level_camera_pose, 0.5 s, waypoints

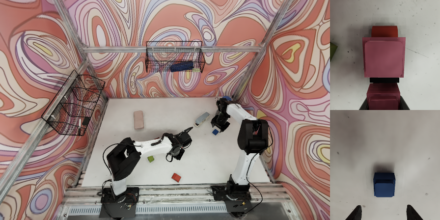R 361 814 502, 0 100 0, 67 0 -74, 54. L 61 827 332, 10 97 21, 85 3 -53, 31. Camera 876, 0 77 64, 100 0 0
R590704375500600500567500426054 L515707333510597521585503447031

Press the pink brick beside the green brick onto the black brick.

R590703376500600500567500426056 L516703334514596525585502447000
